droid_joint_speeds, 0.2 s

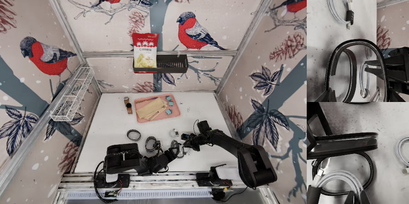R joints 10 76 32 -33 -38 -67, 195 -158 51, 4 65 -76, 99 -10 -3, 7. L joints -78 107 27 59 -27 -87, 155 -79 59, 61 -72 -34, 4 -39 92, 71. Camera -122 56 887, 65 0 -76, -1 -100 -1

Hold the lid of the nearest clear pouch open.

[0.38, 0.09, -0.06, 0.42, 0.03, 0.39, 0.98, 0.00, 0.00, 0.00, 0.00, 0.00, 0.00, 0.28]
